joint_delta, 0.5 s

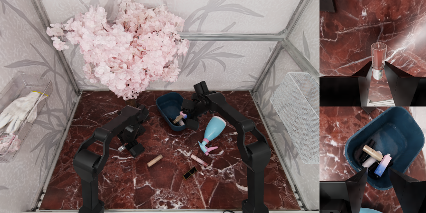R joints 19 123 104 -45 -13 -56, 476 -98 103, 33 35 -88, 93 -25 26, 40. L joints -23 112 84 -70 -16 24, 319 219 62, -2 31 -95, -75 -63 -19, 18. Camera -113 56 874, 64 -1 -77, 0 -100 1

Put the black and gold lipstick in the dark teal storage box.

R573361251431460265501 L500500500500500500493
